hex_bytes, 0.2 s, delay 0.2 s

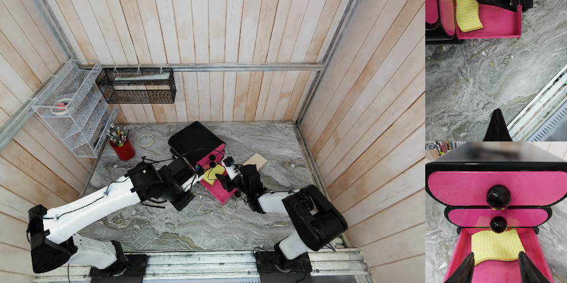R 35 769 462, -63 37 68, 73 1 68, 54. L -101 672 301, 26 93 24, 68 0 -73, 0. Camera 880, -1 77 64, 100 1 0

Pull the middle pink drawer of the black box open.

7F88268E57ED8158156CF800800800800800800FFF
